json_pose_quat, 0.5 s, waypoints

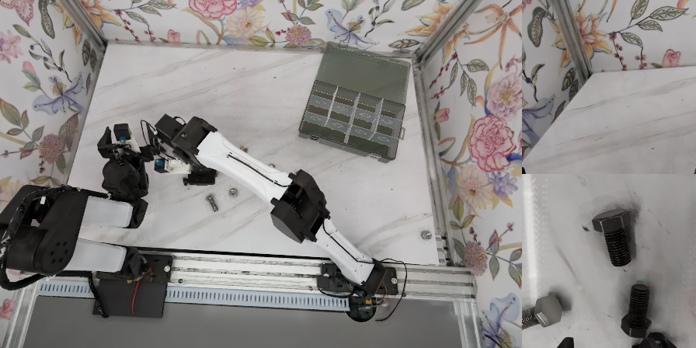R 253 132 70, -2 11 -99, 100 9 -1, 42. L 353 339 129, 94 32 -9, 30 -93 -22, 95. Camera 30 -35 792, 31 1 -95, 5 -100 0
{"right": {"position": [0.253, 0.132, 0.070], "rotation": [0.045, -0.674, -0.736, -0.035], "gripper": 0.042}, "left": {"position": [0.353, 0.339, 0.129], "rotation": [0.185, -0.736, -0.038, -0.650], "gripper": 0.095}}

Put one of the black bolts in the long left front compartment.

{"right": {"position": [0.275, 0.142, 0.058], "rotation": [0.064, -0.689, -0.719, -0.071]}}
